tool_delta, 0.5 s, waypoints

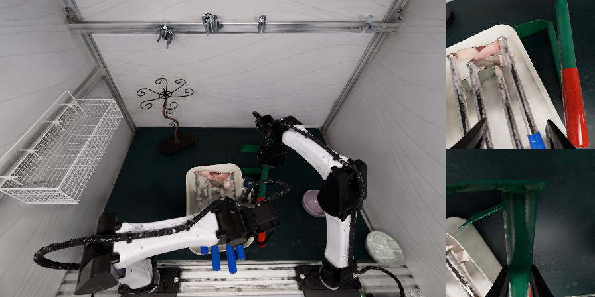R 188 644 444, -2 100 6, 97 4 -26, 22. L 52 599 248, 8 75 66, 94 16 -30, 61. Camera 794, 0 77 64, 100 0 0

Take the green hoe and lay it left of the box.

R431421475514498503486 L512502510501504497501
